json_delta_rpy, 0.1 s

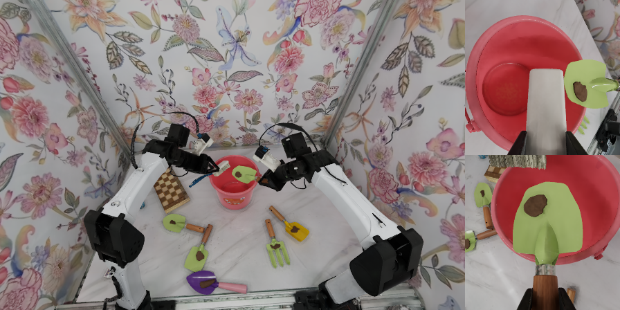R 346 -125 238, 31 57 -76, 77 -62 -15, 22. L 409 56 245, 19 -70 -69, -52 -67 54, 33. Camera -58 -13 822, 68 -1 -73, -5 -100 -3

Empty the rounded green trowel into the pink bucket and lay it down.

{"right": {"grip": 0.00}, "left": {"position": {"x": 1.3, "y": 2.4, "z": 8.3}, "rotation": {"roll": 0.0, "pitch": 0.0, "yaw": 0.4}, "grip": 0.00}}
